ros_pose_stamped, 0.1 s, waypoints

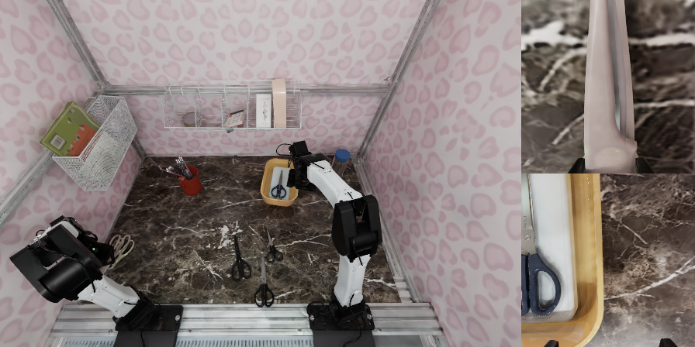R 443 -216 140, 37 -7 -93, -22 -97 -1, 56. L 181 511 40, 3 -2 -100, 20 98 -1, 27. Camera -113 -59 885, 64 1 -77, 0 -100 -1
right_pose: {position: {x: 0.4433, y: -0.2157, z: 0.1398}, orientation: {x: 0.975, y: -0.111, z: 0.190, w: 0.015}}
right_gripper: {position: 0.0558}
left_pose: {position: {x: 0.1807, y: 0.5112, z: 0.0395}, orientation: {x: 0.103, y: 0.995, z: -0.006, w: 0.017}}
left_gripper: {position: 0.0270}

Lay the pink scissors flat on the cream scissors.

right_pose: {position: {x: 0.4431, y: -0.2149, z: 0.1395}, orientation: {x: 0.976, y: -0.110, z: 0.189, w: 0.016}}
right_gripper: {position: 0.0569}
left_pose: {position: {x: 0.1808, y: 0.5116, z: 0.0344}, orientation: {x: 0.108, y: 0.994, z: -0.005, w: 0.021}}
left_gripper: {position: 0.0000}
